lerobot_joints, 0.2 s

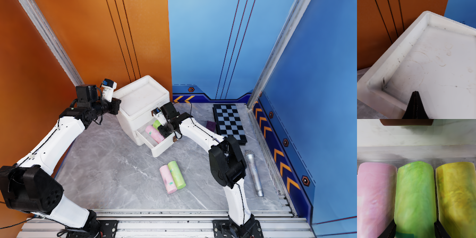R joints 36 122 103 -36 -5 -8, 439 21 120, 42 40 -82, 70 -71 1, 39. L joints -4 96 88 -24 13 9, 493 232 281, 82 -28 -49, -33 -94 -1, 0. Camera -58 -63 795, 65 0 -76, 0 -100 -1
{"right_j1.pos": 35.5, "right_j2.pos": 122.1, "right_j3.pos": 103.4, "right_j4.pos": -36.1, "right_j5.pos": -5.4, "right_j6.pos": -8.2, "right_grip.pos": 42, "left_j1.pos": -3.6, "left_j2.pos": 95.6, "left_j3.pos": 88.1, "left_j4.pos": -23.8, "left_j5.pos": 13.4, "left_j6.pos": 9.4, "left_grip.pos": 0}

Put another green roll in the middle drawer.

{"right_j1.pos": 35.5, "right_j2.pos": 122.0, "right_j3.pos": 103.6, "right_j4.pos": -35.6, "right_j5.pos": -6.9, "right_j6.pos": -8.2, "right_grip.pos": 0, "left_j1.pos": -3.6, "left_j2.pos": 96.2, "left_j3.pos": 87.5, "left_j4.pos": -25.6, "left_j5.pos": 12.9, "left_j6.pos": 9.4, "left_grip.pos": 0}
